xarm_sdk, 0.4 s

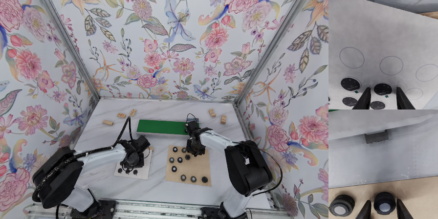R 312 -187 20, 13 -3 -99, -17 -99 1, 35. L 214 141 22, 10 1 -100, 18 -98 1, 37. Camera -44 -36 809, 65 4 -76, 6 -100 -1
right.set_servo_cartesian([311.9, -187.0, 20.0, 179.6, -7.4, -9.9])
right.set_gripper_position(319)
left.set_servo_cartesian([214.2, 141.2, 21.6, 179.4, -5.5, 10.4])
left.set_gripper_position(333)

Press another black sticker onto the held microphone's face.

right.set_servo_cartesian([312.2, -186.9, 21.1, 179.6, -7.0, -9.8])
right.set_gripper_position(203)
left.set_servo_cartesian([214.0, 142.2, 19.6, 179.6, -5.4, 10.6])
